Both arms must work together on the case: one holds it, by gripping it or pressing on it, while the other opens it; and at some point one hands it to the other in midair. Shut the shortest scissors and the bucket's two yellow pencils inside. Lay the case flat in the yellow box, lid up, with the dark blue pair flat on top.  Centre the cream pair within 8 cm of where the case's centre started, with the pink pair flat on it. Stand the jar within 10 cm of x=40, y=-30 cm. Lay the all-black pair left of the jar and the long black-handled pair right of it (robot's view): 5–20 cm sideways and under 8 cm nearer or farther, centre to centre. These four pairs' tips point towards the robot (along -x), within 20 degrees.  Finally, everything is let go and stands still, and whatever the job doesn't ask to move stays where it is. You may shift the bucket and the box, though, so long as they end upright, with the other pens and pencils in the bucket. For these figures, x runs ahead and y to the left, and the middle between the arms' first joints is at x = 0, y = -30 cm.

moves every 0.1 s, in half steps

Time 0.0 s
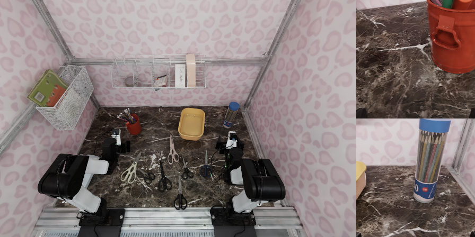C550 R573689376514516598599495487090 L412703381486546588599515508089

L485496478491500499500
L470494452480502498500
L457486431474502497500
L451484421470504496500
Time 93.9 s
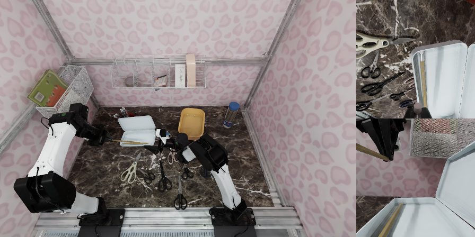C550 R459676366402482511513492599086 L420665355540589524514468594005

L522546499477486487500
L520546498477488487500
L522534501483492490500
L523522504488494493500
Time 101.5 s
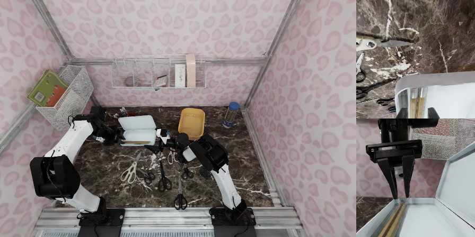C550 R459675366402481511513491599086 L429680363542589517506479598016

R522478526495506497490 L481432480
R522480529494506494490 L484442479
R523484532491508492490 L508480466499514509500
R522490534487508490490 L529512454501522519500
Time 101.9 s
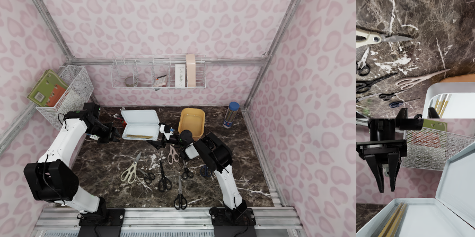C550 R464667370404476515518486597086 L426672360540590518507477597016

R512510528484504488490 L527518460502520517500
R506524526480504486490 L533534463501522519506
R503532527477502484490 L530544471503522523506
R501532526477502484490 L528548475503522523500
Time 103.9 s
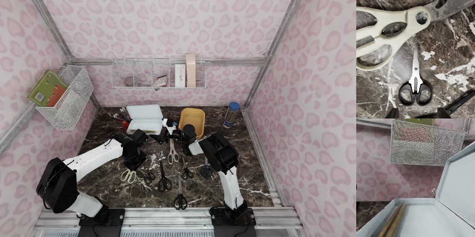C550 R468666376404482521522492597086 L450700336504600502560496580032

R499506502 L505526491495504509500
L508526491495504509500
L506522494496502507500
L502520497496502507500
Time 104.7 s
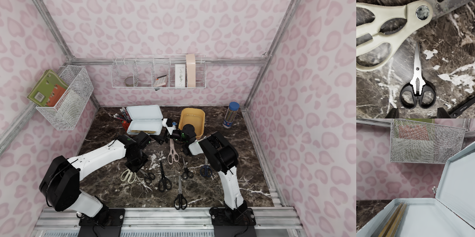C550 R468667376404483521522493597086 L451702335502600501561498579032

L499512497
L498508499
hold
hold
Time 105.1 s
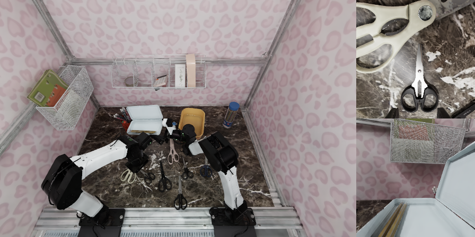C550 R468666376404483521522493597086 L451703335500600500561500579032

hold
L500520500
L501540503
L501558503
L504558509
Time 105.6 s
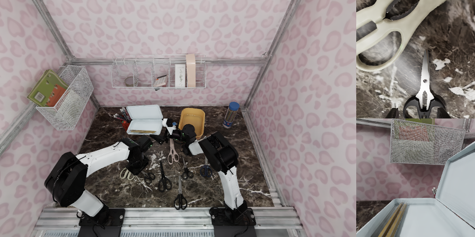C550 R468666376404482521522492597086 L450710333498600497561503579032

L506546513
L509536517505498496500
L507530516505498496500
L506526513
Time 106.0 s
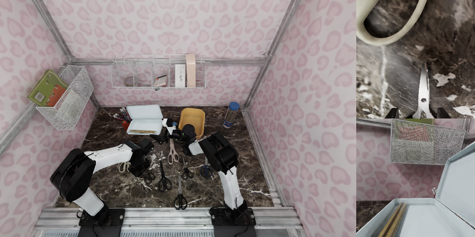C550 R468666376404482521522492597086 L451717334499600498561502579032

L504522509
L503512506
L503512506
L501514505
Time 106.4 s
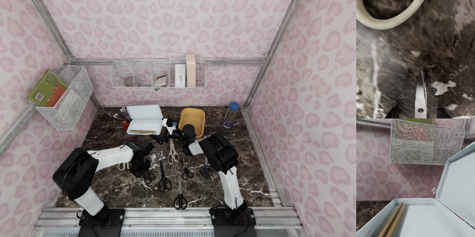C550 R468666376404482521522492597086 L451719335500600499561501579032

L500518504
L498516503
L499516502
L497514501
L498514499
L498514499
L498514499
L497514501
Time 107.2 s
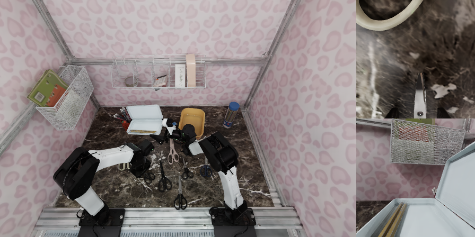C550 R468666376404482521522492597086 L452720335500600499561501579032

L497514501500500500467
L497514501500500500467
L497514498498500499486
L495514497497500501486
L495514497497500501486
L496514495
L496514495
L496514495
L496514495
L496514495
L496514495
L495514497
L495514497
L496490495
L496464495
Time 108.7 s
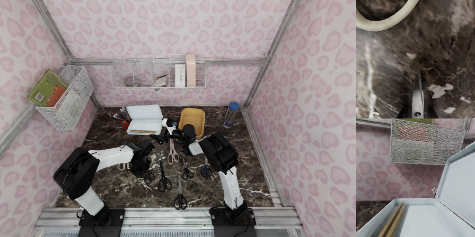C550 R468666376404482521522492597086 L452720335500600500561500579015

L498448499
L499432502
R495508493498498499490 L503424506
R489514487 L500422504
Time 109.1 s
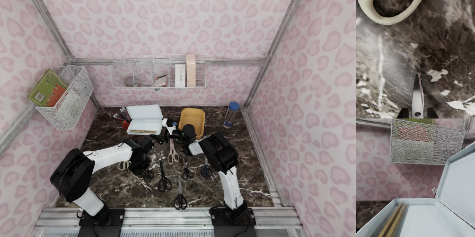C550 R468666376404482521522492597086 L452713335499600499561502579015

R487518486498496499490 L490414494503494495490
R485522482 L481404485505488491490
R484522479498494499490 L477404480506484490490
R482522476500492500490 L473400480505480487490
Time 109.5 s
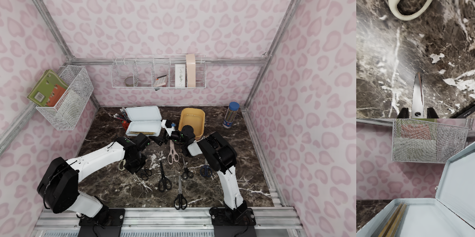C550 R466668375403483520521493597086 L449701334502600502558497582015

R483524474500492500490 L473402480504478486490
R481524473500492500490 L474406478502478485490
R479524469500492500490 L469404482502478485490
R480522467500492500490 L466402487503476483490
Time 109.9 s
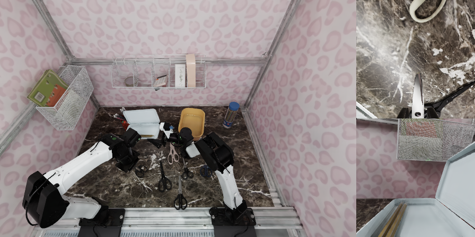C550 R464671372403483517518493598086 L444689332507600505548492588015

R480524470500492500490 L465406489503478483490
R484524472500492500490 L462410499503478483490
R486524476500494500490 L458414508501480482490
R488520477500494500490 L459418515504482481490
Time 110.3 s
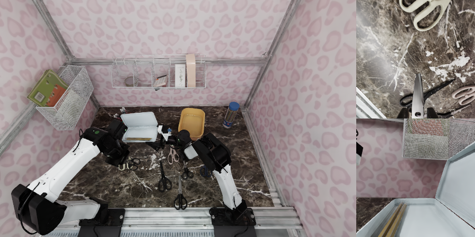C550 R461673370403482514516493598086 L438678334511599508535488593015

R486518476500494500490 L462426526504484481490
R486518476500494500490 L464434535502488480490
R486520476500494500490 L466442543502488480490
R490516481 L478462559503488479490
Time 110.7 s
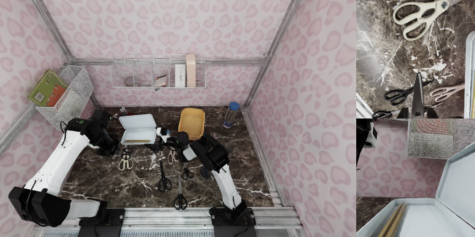C550 R460675367402482512514492599086 L430668341516598512521485597015

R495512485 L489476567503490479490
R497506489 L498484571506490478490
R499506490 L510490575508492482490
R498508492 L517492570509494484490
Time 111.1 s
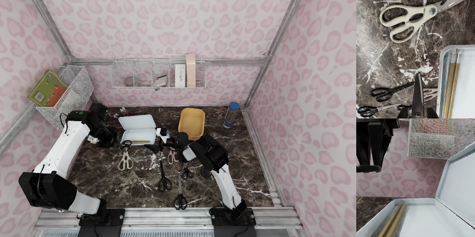C550 R459675367402482512513492599086 L427669351522597511511487598015

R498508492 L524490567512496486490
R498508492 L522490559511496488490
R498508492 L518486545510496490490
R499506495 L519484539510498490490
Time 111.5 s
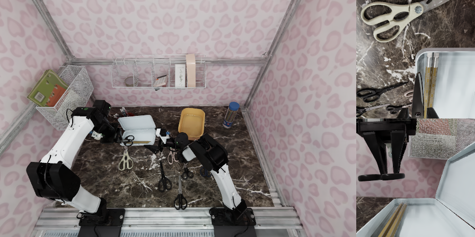C550 R459675366402482511513492599086 L428671358524596512508486599015

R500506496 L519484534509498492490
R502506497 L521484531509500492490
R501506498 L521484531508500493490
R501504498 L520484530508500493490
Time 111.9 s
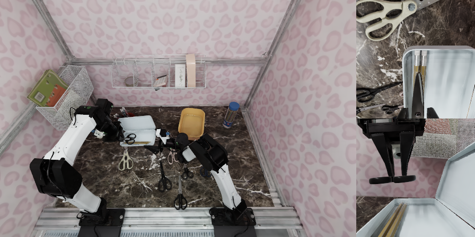C550 R459676366402482511513492599086 L430672361525596513507485599015

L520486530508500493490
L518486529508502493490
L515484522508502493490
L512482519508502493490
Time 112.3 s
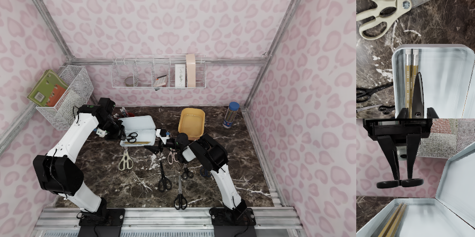C550 R459676366402482511513492599086 L431672364525596513507485599015

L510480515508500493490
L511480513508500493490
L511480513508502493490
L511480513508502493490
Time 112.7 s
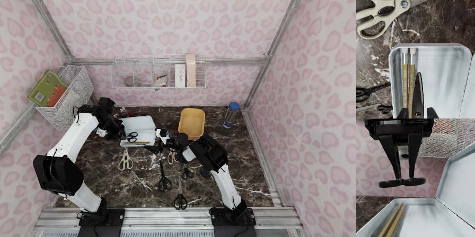C550 R459676366402482511512492599086 L431672364525596513507484599015

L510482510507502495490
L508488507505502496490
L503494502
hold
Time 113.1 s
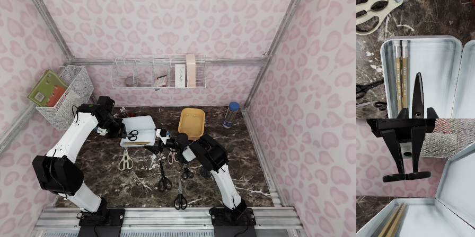C550 R459676366402482511512492599086 L433670365528595516507481598015

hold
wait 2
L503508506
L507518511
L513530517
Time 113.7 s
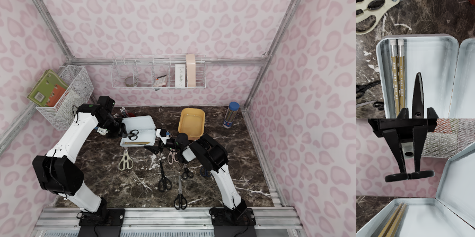C550 R459676366402482511512492599086 L433670366528594518508479598015

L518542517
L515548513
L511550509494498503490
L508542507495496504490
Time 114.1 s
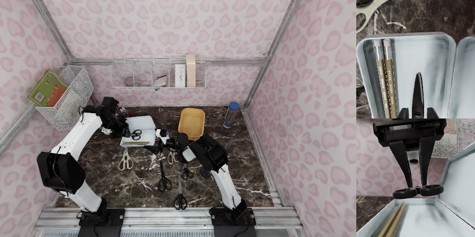C550 R459676366402482511512492599086 L436674369529594518509479597015

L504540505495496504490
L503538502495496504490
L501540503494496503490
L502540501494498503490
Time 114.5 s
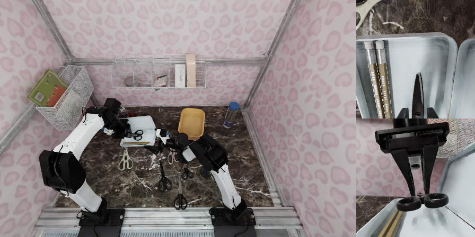C550 R459676366402482511512492599086 L437676370529594519508478597015

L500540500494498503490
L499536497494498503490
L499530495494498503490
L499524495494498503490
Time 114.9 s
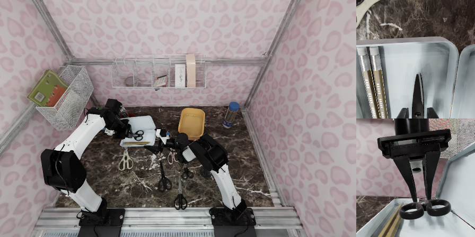C550 R459676366402482511512492599086 L438678371529594519508478597015

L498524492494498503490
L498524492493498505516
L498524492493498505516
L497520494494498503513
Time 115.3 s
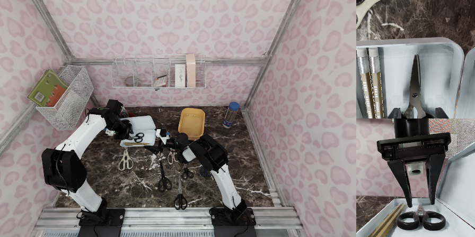C550 R459676366402482511512492599086 L438679371529594518508479597029

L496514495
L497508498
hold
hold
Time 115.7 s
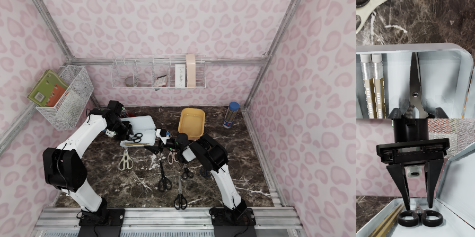C550 R459676366402482511512492599086 L438681370528595516508481598029

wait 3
L492480493
L487460486
L480430475
L474400469505500499500
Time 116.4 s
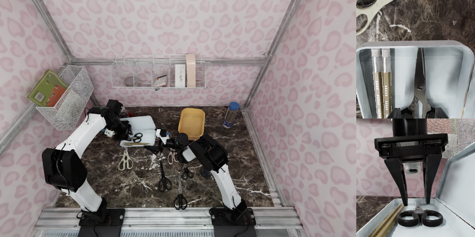C550 R459676366402482511512492599086 L437679369528595514507483598029

L471380458514498499500
L474368446522498499500
L481366450527498497508
L483370465529498498508
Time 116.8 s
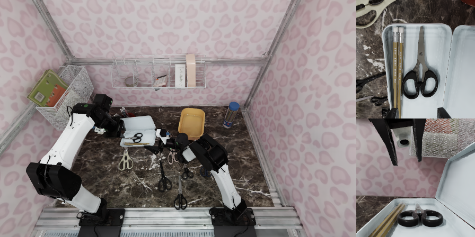C550 R459676366402482511512492599086 L433661364528593524504474597034

L490408510523498497522
L498444547517498498518
L500474544510500499509
L504490558507500500518
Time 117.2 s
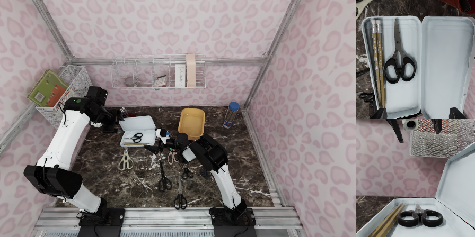C550 R459676366402482511512492599086 L433653368528591531503467594054

L506484570510500499518
L504472560513500498509
L507476564514498499517
L508482567513498498517
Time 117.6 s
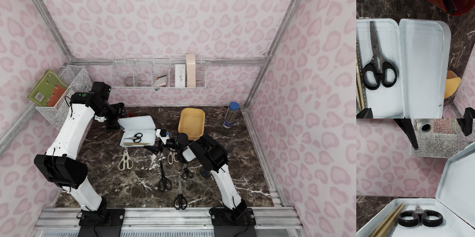C550 R459676366402482511512492599086 L434654377528590532503466594079

L512500560513498498509
L516524544513498498500
L518540522510498499500
L521540516513500498500
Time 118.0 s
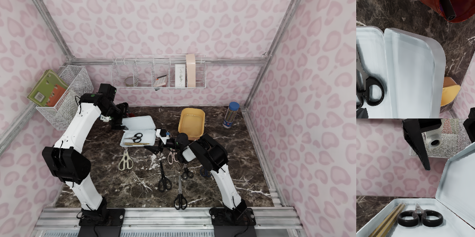C550 R459676366402482511512493599086 L435664383528591531501468595088

L522522515520500498500
L520508514523500497500
L514486492524500498500
L507472472523500497500
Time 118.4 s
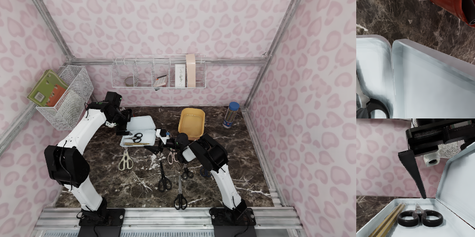C550 R459676366402482511512493599086 L438673382528591531501467595088

L500464452521500496500
L495460444520500498500
L497466438517500498500
L497476434515500497500
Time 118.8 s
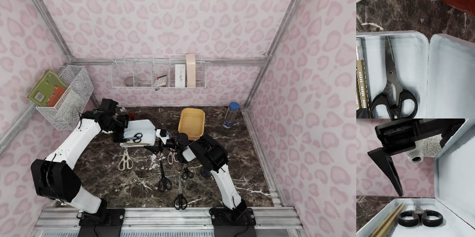C550 R459676365402482511512492599086 L436672372528589535501463593088

L502490429515500497500
L504496433518500497500
L505492455518500497500
L507496472521498496500
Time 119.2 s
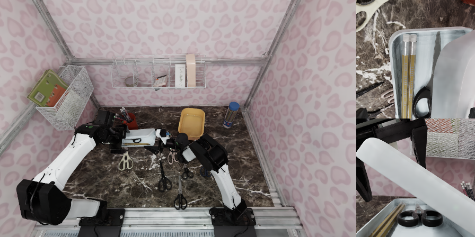C550 R459676365402482510512493599086 L436675360528588538500461592088

L507500488525496496500
L508504491525496496500
L508496493525496496500
L507484504523498497500
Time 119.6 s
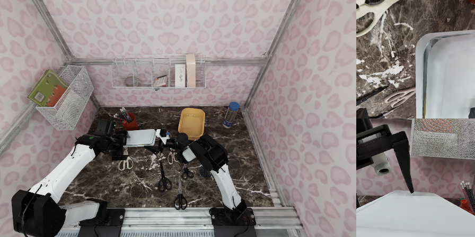C550 R459677365402482511512493599086 L437680356528586542499457590088

L506480510523498497500
L506482510523498497500
L506488506521498496500
L507488504521498496500
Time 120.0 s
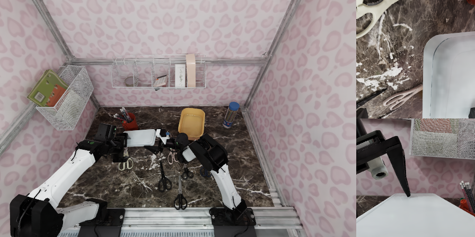C550 R459676366402482511512493599086 L437682355528584547497452588088

L508486507521498496500
L508484507518500497500
L508482507515500497500
L507482504513502498500
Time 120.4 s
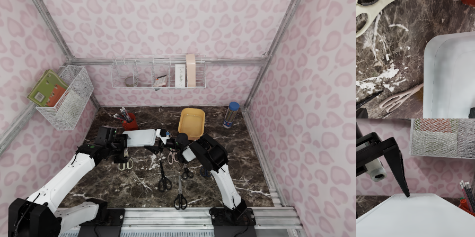C550 R459677366402483511512493599086 L437683355527582551496448585088

L507480504510502499500
L505480503508502498500
L505480503508502498500
L506480501508502498500
